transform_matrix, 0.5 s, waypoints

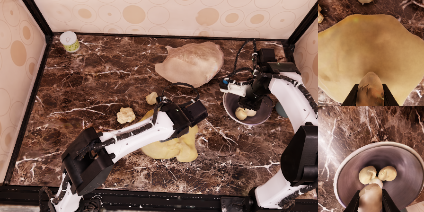R 359 -309 112, 13 3 -99, 91 -41 11, 32. L 268 -33 71, 28 7 -96, 33 -95 3, 34. Camera -2 8 866, 42 -1 -91, -1 -100 0
right matrix: 0.404 0.906 0.129 0.359 0.911 -0.411 0.026 -0.309 0.076 0.107 -0.991 0.112; gripper: 0.032
left matrix: 0.904 0.326 0.277 0.268 0.319 -0.945 0.070 -0.033 0.284 0.025 -0.958 0.071; gripper: 0.034

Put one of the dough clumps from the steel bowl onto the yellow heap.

right matrix: 0.404 0.905 0.129 0.359 0.912 -0.410 0.024 -0.309 0.075 0.108 -0.991 0.111; gripper: 0.030
left matrix: 0.907 0.330 0.263 0.270 0.320 -0.944 0.083 -0.028 0.276 0.009 -0.961 0.060; gripper: 0.033
